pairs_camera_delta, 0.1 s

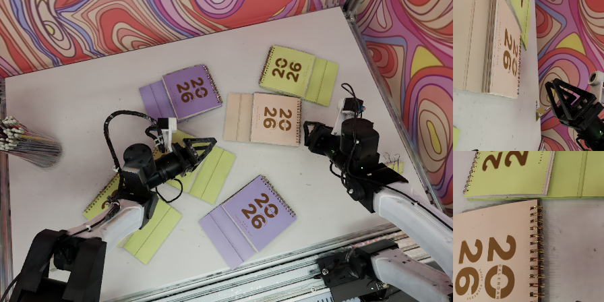R 232 -60 756, -23 -53 82, 90 20 39, 50. L -45 -12 725, 83 -44 35, 24 -29 -93, 61. Camera 790, 0 -29 -96

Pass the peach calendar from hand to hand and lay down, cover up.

R: grip=-1 | L: position x=+5 y=-2 z=-3 rotation rx=+1.1 ry=+0.9 rz=+0.8 grip=-1
